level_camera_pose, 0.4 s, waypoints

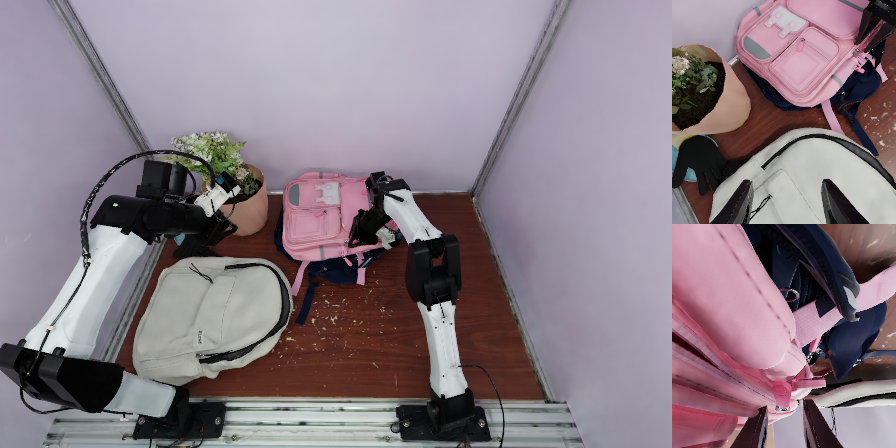R 40 774 581, -48 88 2, -10 -4 -99, 22. L -267 563 480, 34 75 56, 73 16 -66, 45. Camera 876, -1 77 64, 100 1 0
R510694395452588502490496401022 L433641370534575556573516434045

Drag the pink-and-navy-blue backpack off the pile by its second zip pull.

R510701396454589500489494401022 L433641370534575556573516434044
